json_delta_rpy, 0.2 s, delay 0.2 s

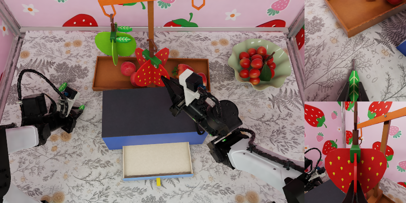R 355 -36 268, 70 71 12, 71 -70 1, 3. L 372 272 14, 61 -41 -68, -56 -83 1, 15. Camera 5 -6 867, 43 1 -90, 0 -100 -1

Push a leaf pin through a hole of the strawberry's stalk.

{"right": {"grip": 0.00}, "left": {"position": {"x": -2.2, "y": -17.9, "z": 43.1}, "rotation": {"roll": 0.0, "pitch": -0.5, "yaw": -1.4}, "grip": 0.00}}
